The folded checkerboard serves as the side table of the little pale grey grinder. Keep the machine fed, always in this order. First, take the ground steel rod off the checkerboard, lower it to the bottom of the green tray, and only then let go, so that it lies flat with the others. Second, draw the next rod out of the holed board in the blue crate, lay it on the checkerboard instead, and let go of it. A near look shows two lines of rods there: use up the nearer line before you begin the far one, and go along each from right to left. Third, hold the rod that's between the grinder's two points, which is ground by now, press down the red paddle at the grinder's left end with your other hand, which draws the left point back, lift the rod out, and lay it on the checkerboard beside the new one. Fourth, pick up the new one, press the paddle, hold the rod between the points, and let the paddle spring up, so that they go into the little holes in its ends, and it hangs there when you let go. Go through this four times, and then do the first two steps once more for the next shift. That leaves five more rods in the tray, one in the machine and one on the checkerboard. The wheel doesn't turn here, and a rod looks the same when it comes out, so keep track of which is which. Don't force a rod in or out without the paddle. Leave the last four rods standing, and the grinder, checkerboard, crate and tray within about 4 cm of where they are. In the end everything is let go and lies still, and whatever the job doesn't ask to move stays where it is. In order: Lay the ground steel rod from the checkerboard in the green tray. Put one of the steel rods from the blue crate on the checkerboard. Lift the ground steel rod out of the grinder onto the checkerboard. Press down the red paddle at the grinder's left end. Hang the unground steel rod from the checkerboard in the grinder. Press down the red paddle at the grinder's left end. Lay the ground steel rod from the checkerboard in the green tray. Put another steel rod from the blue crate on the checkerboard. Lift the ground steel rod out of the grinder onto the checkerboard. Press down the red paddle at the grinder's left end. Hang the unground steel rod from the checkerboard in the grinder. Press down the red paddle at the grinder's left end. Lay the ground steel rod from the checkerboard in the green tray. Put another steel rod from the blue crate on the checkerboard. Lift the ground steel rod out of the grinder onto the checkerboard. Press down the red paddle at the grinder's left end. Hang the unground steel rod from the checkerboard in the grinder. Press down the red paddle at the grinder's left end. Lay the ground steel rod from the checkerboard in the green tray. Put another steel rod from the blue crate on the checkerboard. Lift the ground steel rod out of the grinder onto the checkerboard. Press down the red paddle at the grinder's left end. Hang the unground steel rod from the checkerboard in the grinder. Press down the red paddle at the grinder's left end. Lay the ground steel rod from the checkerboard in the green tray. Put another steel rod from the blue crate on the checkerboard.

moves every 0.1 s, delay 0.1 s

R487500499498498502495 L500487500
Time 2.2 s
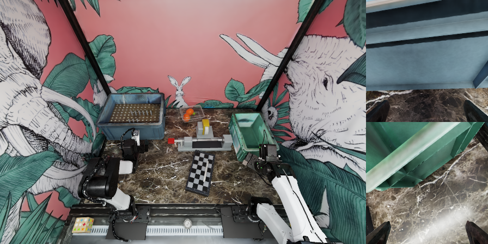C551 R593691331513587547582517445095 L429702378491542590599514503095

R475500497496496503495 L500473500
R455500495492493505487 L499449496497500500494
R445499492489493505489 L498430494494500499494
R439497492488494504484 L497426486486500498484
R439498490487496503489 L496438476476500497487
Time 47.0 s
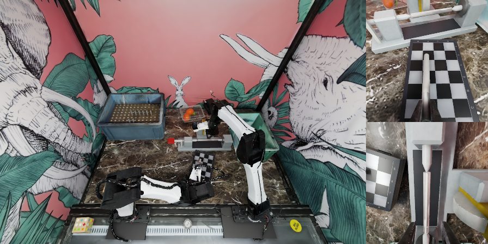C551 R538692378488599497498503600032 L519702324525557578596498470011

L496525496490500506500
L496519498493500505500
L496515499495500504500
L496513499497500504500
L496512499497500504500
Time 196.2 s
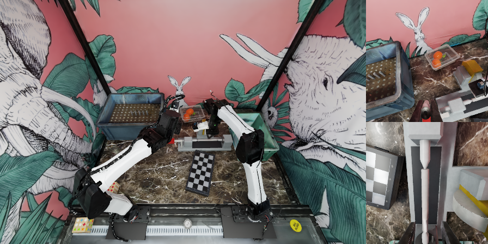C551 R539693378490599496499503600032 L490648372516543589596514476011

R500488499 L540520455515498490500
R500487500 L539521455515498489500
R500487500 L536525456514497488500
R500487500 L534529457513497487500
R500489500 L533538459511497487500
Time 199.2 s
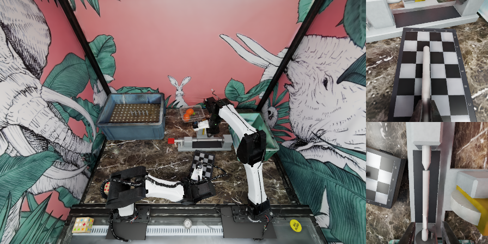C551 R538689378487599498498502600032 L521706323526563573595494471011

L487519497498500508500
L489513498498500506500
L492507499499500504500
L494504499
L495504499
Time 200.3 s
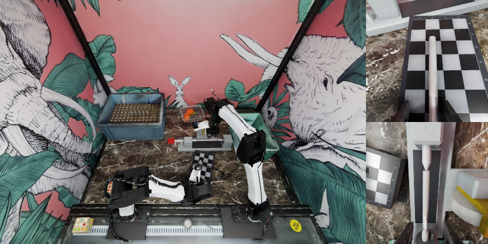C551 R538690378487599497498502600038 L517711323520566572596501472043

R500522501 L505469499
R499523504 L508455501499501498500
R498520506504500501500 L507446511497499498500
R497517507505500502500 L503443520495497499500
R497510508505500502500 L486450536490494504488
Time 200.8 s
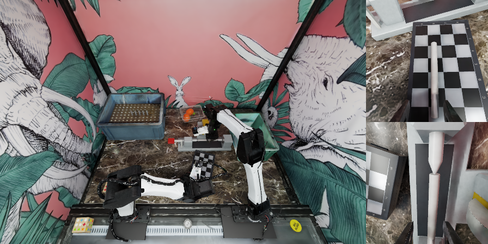C551 R539702376489599493498507600038 L516703324517570569596504473043

R497506507505500502500 L473458544485493508488
R497500507505500502500 L463463552480493509484
R498498505504500501500 L459465553476494508491
R499494504503500501500 L458472552474495505486
R499493503503500501500 L459482550472496503491
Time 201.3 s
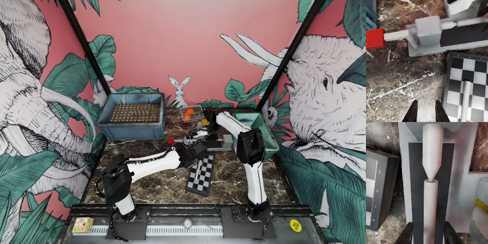C551 R539706377488599495498505600038 L502688347500584554599507490021

R499493503 L459492546472497500488
R499493503 L462495546473497496493
R499493502 L471500538477499493490
R499494502 L479504531482500492495
R500494501 L492508515489503493500
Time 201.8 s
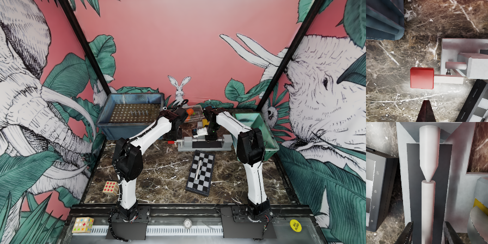C551 R538706377488599496498504600038 L483688370495598521600504505000

R500494501 L502509506494505495500
R500494500 L509502503499506496500
R500496500 L510498504502505497500
L509497505503504498500
L508497505503503498500
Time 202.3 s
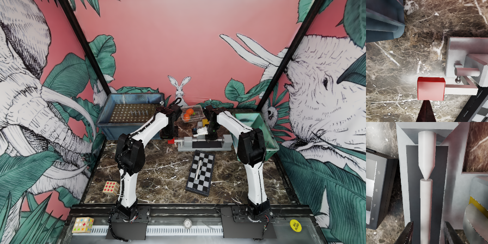C551 R538704378487599498498502600038 L480691371499599511600501504000

L507496506504503498500
L507496506504503498500
L506496506503502499500
L505496505503502499500
L505496504503501499500
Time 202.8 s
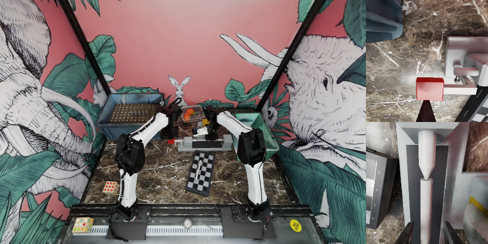C551 R538704378488599498498502600038 L481691371499599511600500503000

L503497504
L502497503
L500497502
L500497501
L499497501
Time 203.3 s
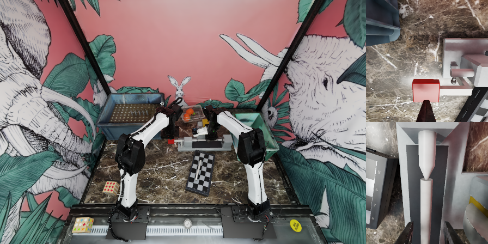C551 R538704378488599498498502600038 L482691372500599513600499502000

L499497501
L499497501
L499497501
L499497501
L499498500
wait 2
R500501499500500500462
R500501498500500500462
R500500499500500500484 L500502500
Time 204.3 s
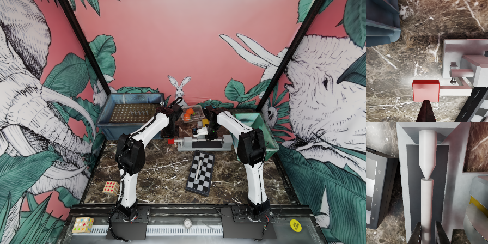C551 R538704378488599497498502600014 L482691372500599514600500502000

R500500501501500500490 L500505500
R500500501500500500490 L499510500
R500500500500500500490 L498515499
L495523498
L493525499
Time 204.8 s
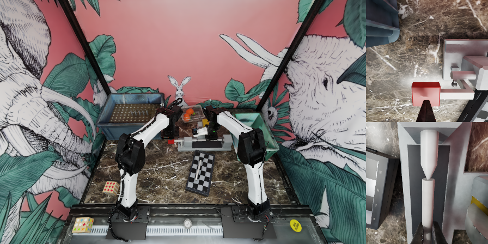C551 R538704377488599497498503600011 L482694372500599513600500502000

L492524500
L491524502
L494526502
L492532502
L492536502
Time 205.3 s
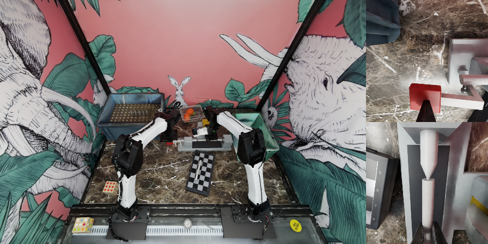C551 R538705377487599497498502600011 L479698371500599516600499502000

L494539502
R499500500 L497537501
R497500500 L499535501
R495500500 L502531502
R495500501 L503528502497501498500
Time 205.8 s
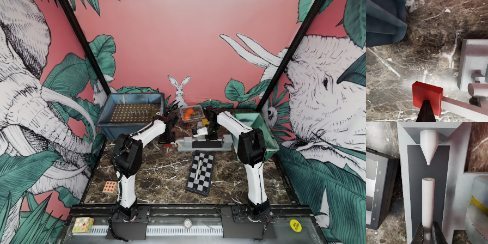C551 R538705377487599497498502600011 L476703371498599516600501502000

R495500501 L504527501497501498500
R495499501 L504527501497501498500
R495499501 L504527500497501498500
R495499501 L504527500497501498500
R495499501 L504527500497501498500
R495499501 L504527500497501498500
R496500501 L504527500497501498500
R498501500 L504527500497501498500
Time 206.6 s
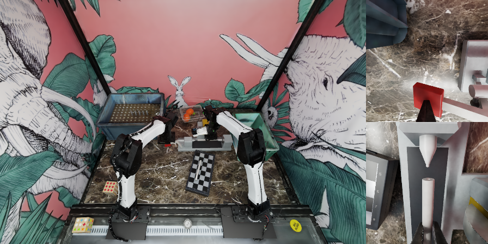C551 R538704378488599498498502600011 L475703372499599517600501502000

R499503499 L504527500496501498500
R500502499 L504527500496501498500
L504527500496501498500
L505527500496501498500
L505527500496501498500
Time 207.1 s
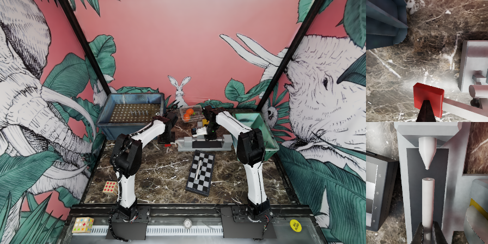C551 R537704378488599497498502600011 L475703372499599517600501502000

R499492500 L505527500496501498500
R499484500 L505527500496501498500
R499474500 L505527500496501498500
R500469499 L505527500496501498500
R501473493498503499490 L505527500496501498500
R502479488497507498490 L505527500496501498500
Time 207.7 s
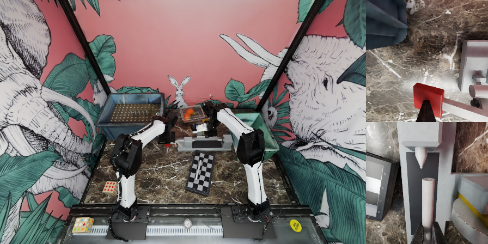C551 R537696379487599500499500600011 L475703372499599517600501502000

R502491478495517497490 L505520500496501498500
R502494472495526496490 L506513500496501498500
R502493466497534495490 L508501500496501498500
R501487466501540495490 L511491499496501498500
R499485468504544496490 L514486497495500499500
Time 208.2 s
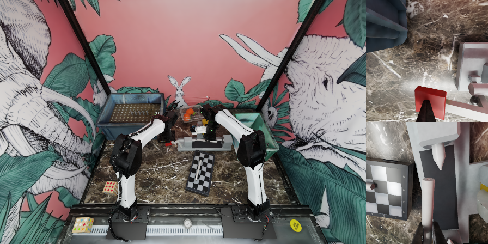C551 R536696369492599493523509597011 L476700373500598518600500502000

R498488470506546497490 L514486494494500500500
R498493471506547497490 L511492491492500502500
R499497471506547497490 L508495490492499502500
R498499472507548497490 L504500490493499502500
R498499472508548498490 L501506491494499502500
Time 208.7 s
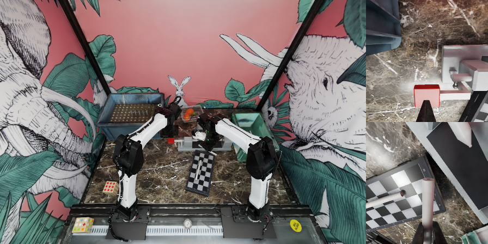C551 R534696353498600496568505573011 L481690374502598519600498500000

R498498473509549499490 L500511492494499502500
R498498473510549500490 L500511495495499501500
R498499474511549500490 L501511496496499501500
R498501474511549500490 L502511497496499501500
R499504475512548501490 L502510497496499501500
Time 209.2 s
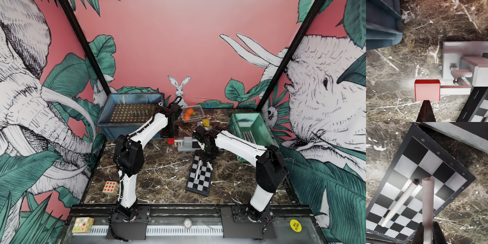C551 R532698338501600500596498528011 L481690373501599516600499501000

R500507477512548502490 L502507498
R501513485512542503490 L501502499
R500518492511536503490 L501498500
R500522501510526503490 L501498500
R500522506509517502490 L501498501
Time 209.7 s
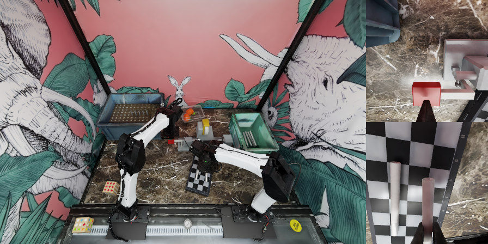C551 R531705326505600505598496481011 L482693373500599513600500502000

R500519510508510502490
R500517510507506501490
R501514509506503500490
R502512508506502500490
R503507507505501499490
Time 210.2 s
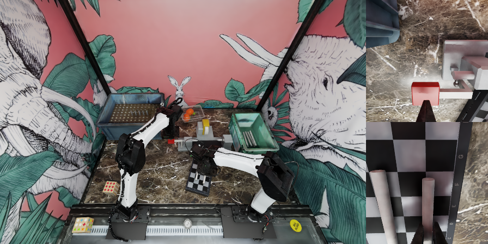C551 R530711327503600508595500470011 L482692373500599514600499502000

R504506505504500499490
R505505503503500499514
R505505503503500498512
R505497502503500498510
R505490502502500498500
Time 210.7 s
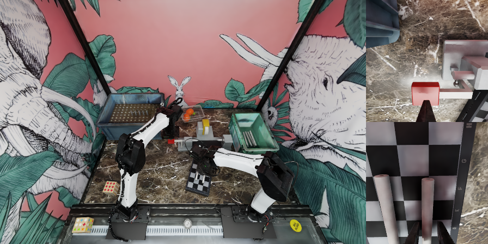C551 R530711328502599510595501470022 L482692373500599514600499502000

R505480503
R504470503
R498465505503500500500
R495465505503500500500
R488471506503500499509
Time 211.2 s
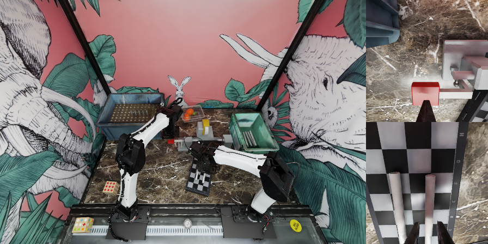C551 R529705329503599510595501470022 L482692373500599514600499502000

R482477506502500498509
R481487506502501497509
R485497506501501496505
R495500504501501496500
R500498504501501497500
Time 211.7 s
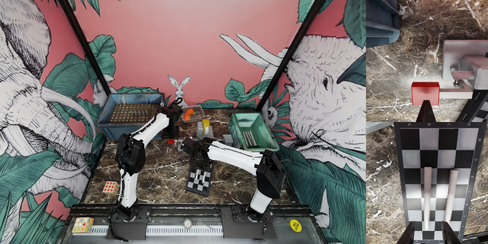C551 R520699331501599511596502471034 L482692373500599514600499502000

R503497503502501498500
R503497503502501498500
R503498503502501498500
R503498503
R502498503
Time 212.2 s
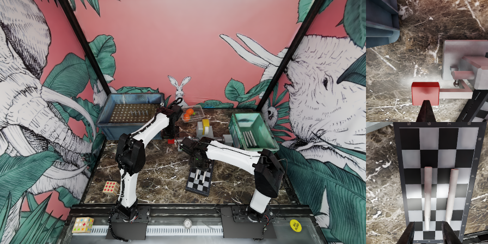C551 R520699331503599511595500470035 L482692373500599514600499502000

R501498503
R501499502
hold
hold
hold
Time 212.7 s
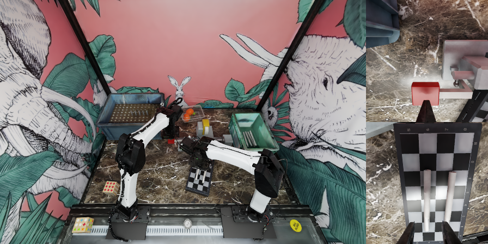C551 R520698332504599512595500470035 L482692373500599514600499502000

R500505500
R499510501
R499518501500499500500
R498525502
R499528501
R498526502
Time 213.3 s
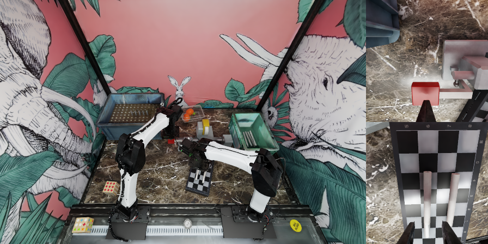C551 R520702332505599512595499470035 L482692373500599514600499502000

R498521502
R498518502
R499515501
R500514500
R501512500
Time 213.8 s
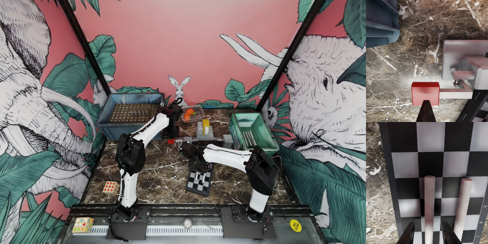C551 R520709332505599512595499469035 L482692373500599514600499502000

R501510500
R501508500
R502506500
R502506499
R503505499
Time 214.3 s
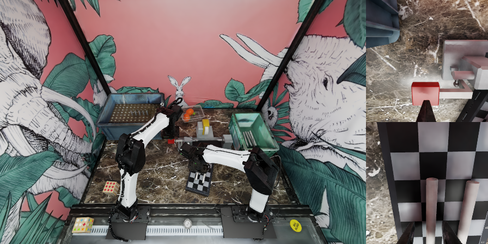C551 R519710332504599513595500469035 L482692373500599514600499502000

R503505499
R502504499
R501502500
R501502500
R501502500
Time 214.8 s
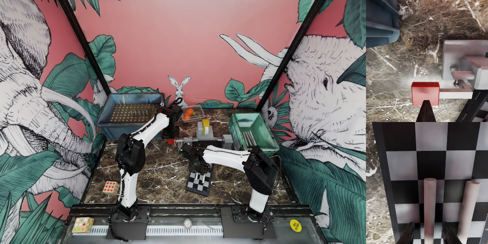C551 R520711332504599513595500470035 L482692373500599514600499502000

R501502499500499500465
R501502499500499500465
R503502497499499499486
R504502497499499499490
R504502497499499499490
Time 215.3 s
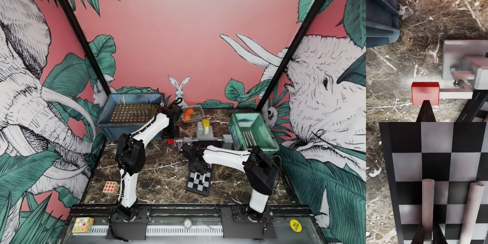C551 R519711333503599514595502470011 L482692373500599514600499502000

R504502497499499499490
R504502497
R503502497
R504502497
R504502497
R504502497
R503502497
R503502497
R503502497
R504497497
R504493497
R504483497
R503473497
R502464499498498499490
